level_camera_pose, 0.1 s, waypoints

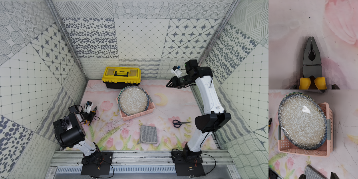R 246 575 505, -57 77 29, 82 51 27, 30. L -354 861 440, 21 73 65, 95 -1 -30, 37. Camera 882, 0 77 63, 100 -1 0
R561644376443577529582551527030 L411715360521573565595499470037

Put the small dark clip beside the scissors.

R561644376443576530582551527030 L414700358521573565596499471000
